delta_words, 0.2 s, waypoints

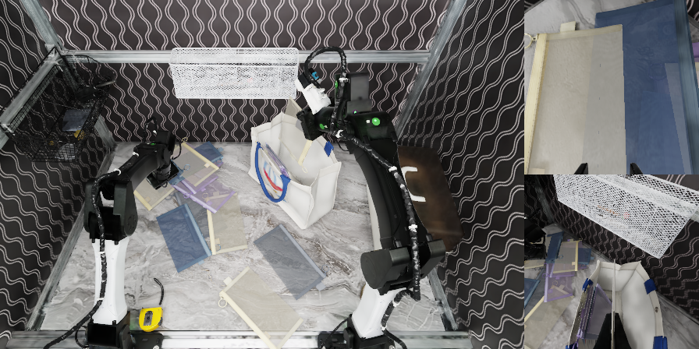R 102 489 590, -48 49 73, 80 -10 59, 2. L -365 848 659, -30 90 31, 70 -1 71, 40. Camera 885, 0 78 63, 100 0 0

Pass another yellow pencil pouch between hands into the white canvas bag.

R left 6 down 11 away 4 tipaway 2 tipright 2 close 2 L left 3 down 14 away 14 tipaway 3 ccw 1 tipleft 1
